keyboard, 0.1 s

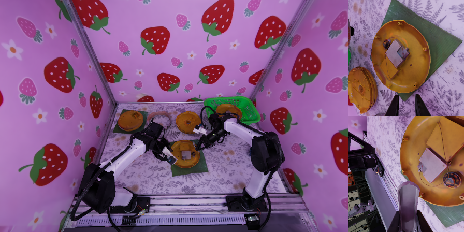R 140 745 377, -71 62 -33, 52 78 36, 19. L -24 750 359, 56 82 11, -63 51 -59, 20. Camera 874, 0 77 64, 100 0 0

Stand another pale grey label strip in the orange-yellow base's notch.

R> x7 L> d10 r3 i1 e2 x1
